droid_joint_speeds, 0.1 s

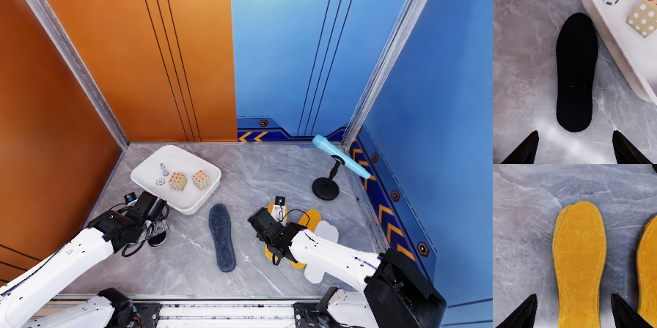R joints 44 79 39 -27 28 48, 260 -162 67, 60 -10 -80, -17 -99 -1, 70. L joints -26 65 46 -52 -25 -52, 236 265 118, 44 26 -86, 51 -86 0, 76. Camera -61 -64 788, 65 0 -76, 0 -100 -1

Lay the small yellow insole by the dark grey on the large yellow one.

[0.47, -0.23, 0.25, -0.78, 0.17, 0.53, 0.24, 0.00, 0.00, 0.00, 0.00, 0.00, 0.00, 0.17]
